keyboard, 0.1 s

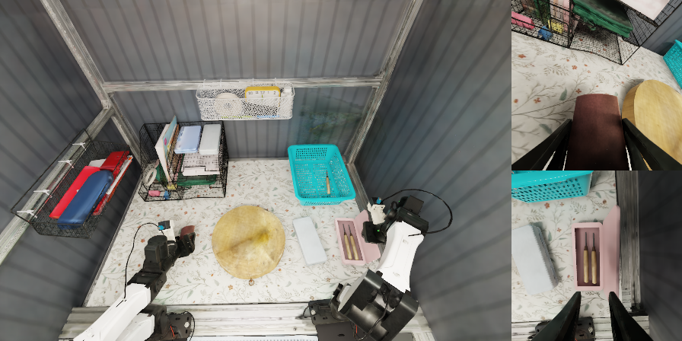R 386 748 329, 0 94 33, 100 2 -8, 36. L -308 815 359, 13 55 83, 94 -32 7, 66. Camera 899, -2 76 65, 100 3 0

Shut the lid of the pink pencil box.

R> d14 w6 z5 L> x16
